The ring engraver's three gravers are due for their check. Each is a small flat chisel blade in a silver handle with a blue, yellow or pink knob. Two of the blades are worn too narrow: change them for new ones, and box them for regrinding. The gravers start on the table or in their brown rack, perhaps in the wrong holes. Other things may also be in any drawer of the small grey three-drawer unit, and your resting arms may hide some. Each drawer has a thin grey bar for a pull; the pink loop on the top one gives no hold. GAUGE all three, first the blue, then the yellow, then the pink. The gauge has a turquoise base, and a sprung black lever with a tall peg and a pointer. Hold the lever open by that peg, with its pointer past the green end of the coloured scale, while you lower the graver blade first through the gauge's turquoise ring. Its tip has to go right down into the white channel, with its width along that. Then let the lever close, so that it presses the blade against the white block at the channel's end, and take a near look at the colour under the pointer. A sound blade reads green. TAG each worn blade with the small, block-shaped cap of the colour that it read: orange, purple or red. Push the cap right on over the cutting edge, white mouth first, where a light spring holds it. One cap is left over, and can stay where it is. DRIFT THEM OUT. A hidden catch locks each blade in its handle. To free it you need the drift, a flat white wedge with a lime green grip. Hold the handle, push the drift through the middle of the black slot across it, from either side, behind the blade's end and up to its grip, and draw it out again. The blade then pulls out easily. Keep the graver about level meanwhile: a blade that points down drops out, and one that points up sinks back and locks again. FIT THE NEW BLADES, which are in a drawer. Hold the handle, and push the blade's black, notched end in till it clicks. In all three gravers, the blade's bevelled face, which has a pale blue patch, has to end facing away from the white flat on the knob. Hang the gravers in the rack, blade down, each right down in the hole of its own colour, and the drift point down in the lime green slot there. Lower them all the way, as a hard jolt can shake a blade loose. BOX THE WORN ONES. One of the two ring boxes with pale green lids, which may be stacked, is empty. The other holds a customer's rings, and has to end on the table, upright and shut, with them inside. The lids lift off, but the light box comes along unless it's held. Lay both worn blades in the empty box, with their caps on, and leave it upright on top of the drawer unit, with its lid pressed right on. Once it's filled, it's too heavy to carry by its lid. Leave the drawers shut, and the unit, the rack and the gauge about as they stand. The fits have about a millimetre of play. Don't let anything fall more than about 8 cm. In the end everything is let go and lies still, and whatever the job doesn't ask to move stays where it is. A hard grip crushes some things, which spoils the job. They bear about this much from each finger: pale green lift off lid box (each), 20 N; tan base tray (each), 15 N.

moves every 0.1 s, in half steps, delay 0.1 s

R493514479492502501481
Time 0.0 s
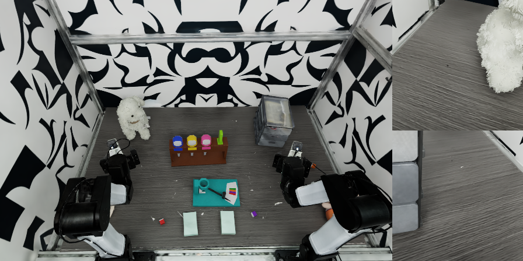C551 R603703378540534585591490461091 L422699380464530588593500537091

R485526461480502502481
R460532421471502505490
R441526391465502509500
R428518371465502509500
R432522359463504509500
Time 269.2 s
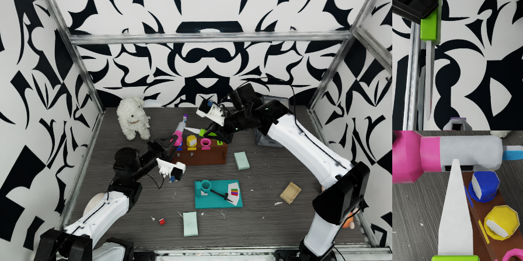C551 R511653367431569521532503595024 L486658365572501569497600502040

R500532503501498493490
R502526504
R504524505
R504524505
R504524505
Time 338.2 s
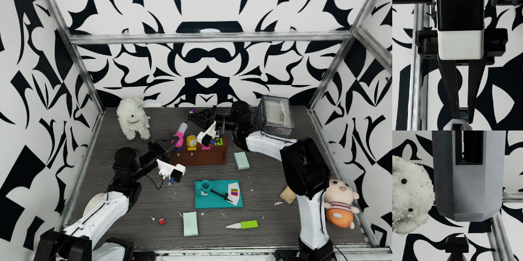C551 R497660394402499519502400505012 L487658363575501566495600504040

R575542475401536504490
R583550461389542505490
R584552457385546507490
R586560458384552509490
R587570456384556509490
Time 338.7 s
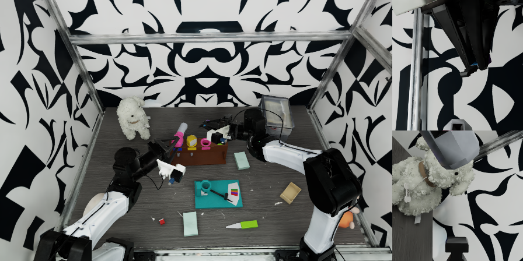C551 R512665386409515538510418556012 L487658363575501566495600504040

R590576453386560510490
R591580452389564510490
R593580448393568511490
R595580447396570510490
R597580444400574511490
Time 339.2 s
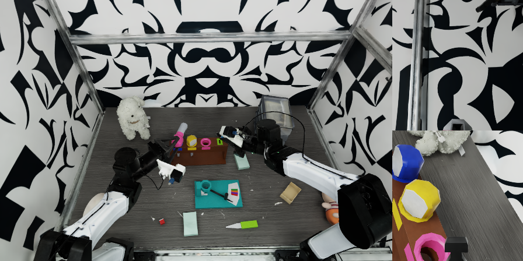C551 R527671377423537553537459583012 L487658363575501566495600504040

R597580441405578512490
R596582438409580510490
R596580438414584509490
R598578436421586507490
R599578435425588505490
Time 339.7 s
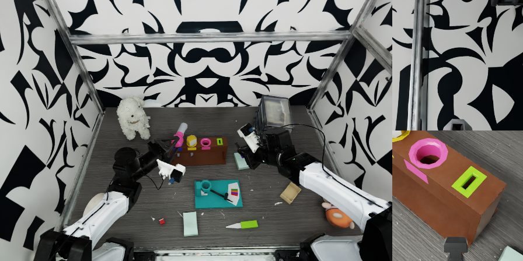C551 R545679366449563558578505563012 L487658363575501566495600504040

R600574433431590504490
R600572433436592504490
R600568433444594500490
R599564435450596496490
R602562435455596493490
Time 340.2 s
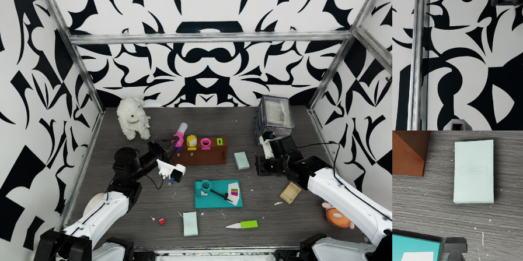C551 R561686356477582552597521511012 L487658363575501566495600504040

R602560435461596492490
R602556435469596488490
R600554433474594485490
R595552437478586483490
R589550440482580481490
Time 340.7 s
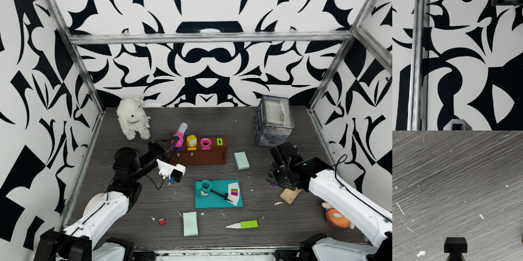C551 R577694347507591540588513455012 L487658363575501566495600504040

R572542452486562482490
R556538460488546483490
R539532469490530487490
R528528476489518489490
R522524479489512491490
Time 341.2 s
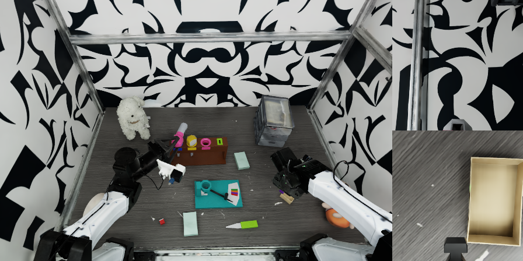C551 R586698341523592532571507430012 L487658363575501566495600504040

R518520484489508491490
R516520482489506491490
R515520484489504491490
R515520484489504491490
R512518484491504493490
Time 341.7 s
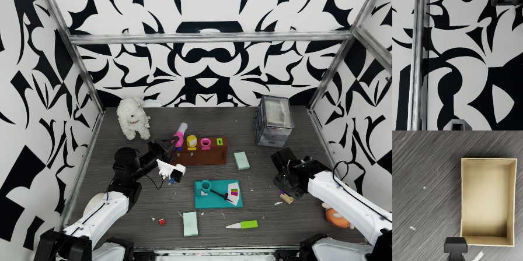C551 R587699341525592531570505428012 L487658363575501566495600504040

R509512489494502495490
R505504494
hold
hold
hold
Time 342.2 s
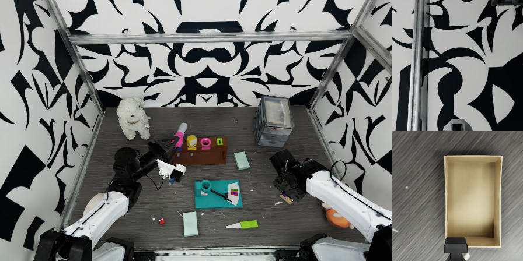C551 R589701339527592527569501427012 L487658363575501566495600504040

hold
R503506510502498501490
R507510521504494501490
R524524531504492501490
R536534541506490502490
R544542544506490502490
R541544545508490503490
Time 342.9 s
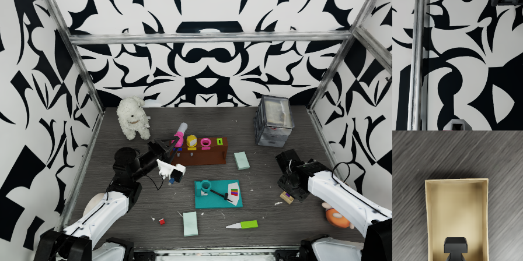C551 R595705341530592526566499425012 L487658363575501566495600504040

R523540538506490505490
R508536532506492505490
R494524524505490506490
R489518517505490506490
R489508514505492506490
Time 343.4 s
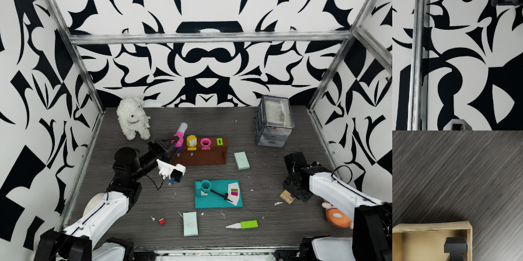C551 R602713343531592524566497425012 L487658363575501566495600504040

R486502515505492506490
R488502516505494506490
R488504516505494506490
R488510516505494506490
R487516513504494505490
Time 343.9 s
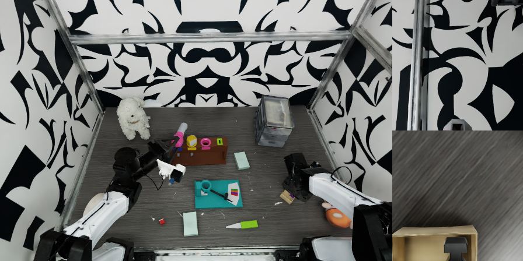C551 R602714344531592526567499426012 L487658363575501566495600504040

R485518509502494507490
R484516505501494506490
R479510504502494507490
R478506503504494505490
R478504503504494505490
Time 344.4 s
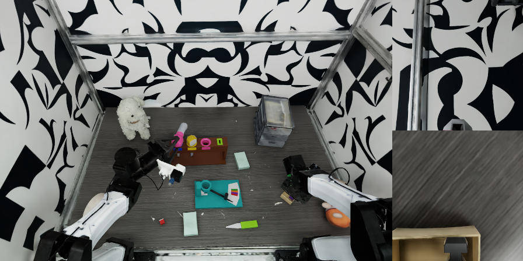C551 R602717343531592524567497426012 L487658363575501566495600504040

R476502504505496506490
R481500508505496506490
R481500511508496506490
R483504512508496506490
R485508513508496506490
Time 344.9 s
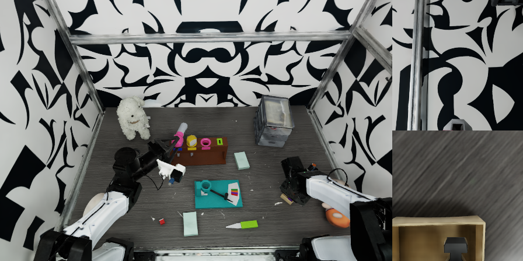C551 R601719342530592524568497427012 L487658363575501566495600504040

R486510515508498506490
R486512515506498505490
R486512512504496505490
R485510509504496505490
R485506509504496505490
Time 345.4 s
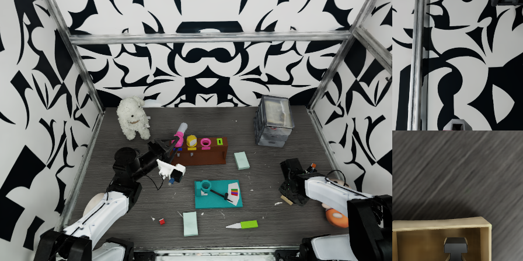C551 R600721342530592525568498426012 L487658363575501566495600504040

R485502509504496505490
R487500510504496505509
R485500509504496505500
R487500510504496505514
R488500509504496505500
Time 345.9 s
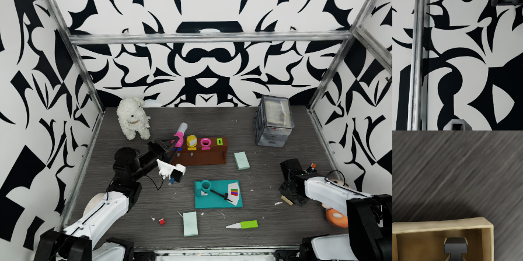C551 R600721342530592525568498427015 L487658363575501566495600504040

R489500507502498504496
R492500504500498503491
R493500502500498503504
R499500502502500501506
hold
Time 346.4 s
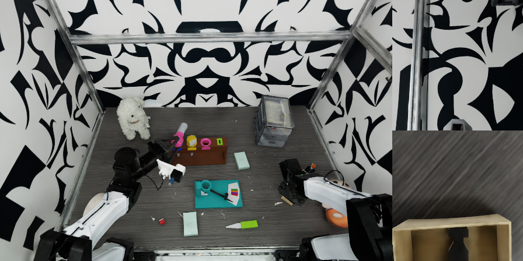C551 R599721343528592526569500428020 L487658363575501566495600504040

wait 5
R502498497
R502496494497500500500
R503486492
R503478490496500499500
R501464488494500498500
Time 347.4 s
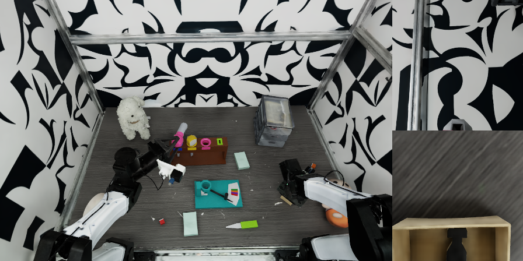C551 R599721342527593526569500428022 L487658363575501566495600504040

R503452490494502498500
R497434488496506499500
R492422484498508499500
R471428469501508498500
R456438456501508498500
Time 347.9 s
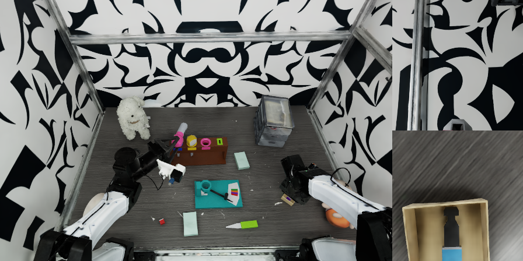C551 R597712341527593525568500427022 L487658363575501566495600504040

R459458458502504497500
R473470469502504497500
R493478487504506495500
R500482497504506495500
R506482502504506495500
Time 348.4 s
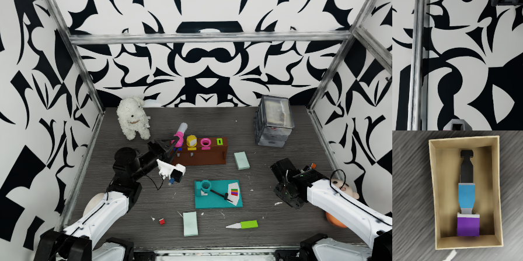C551 R589707335525593527570502428022 L487658363575501566495600504040

R506482505504504495500
R505482506504502495500
R504482508504502495500
R502484507
R502490504
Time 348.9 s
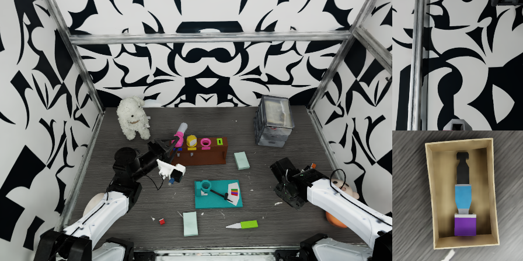C551 R589706335527592527568502427022 L487658363575501566495600504040

R503496500
hold
hold
hold
hold
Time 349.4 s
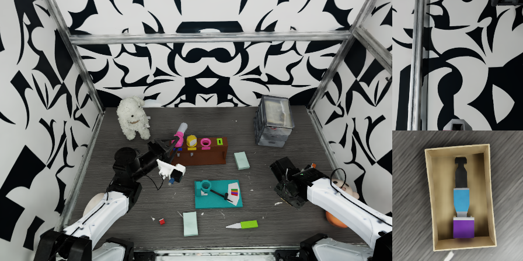C551 R590705335528592527568501427022 L487658363575501566495600504040

R493494522508490503524
R487490546516480505524
R485476582534464506513
R481466612546450506500
R483460629558444500500
